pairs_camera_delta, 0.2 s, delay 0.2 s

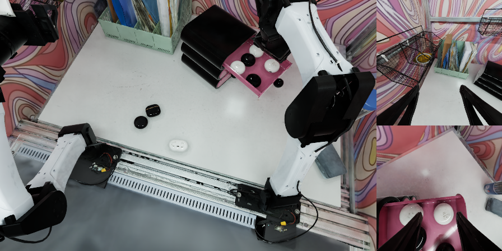R 281 -238 655, 44 6 89, 63 68 -36, 59. L -331 -249 440, 4 -78 63, 100 3 -1, 72. Camera 696, 0 -39 -92

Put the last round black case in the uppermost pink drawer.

R: position x=-50 y=+14 z=-50 rotation rx=-2.3 ry=-2.3 rz=-4.5 | L: position x=+0 y=+0 z=+0 rotation rx=-0.1 ry=+0.0 rz=-0.1
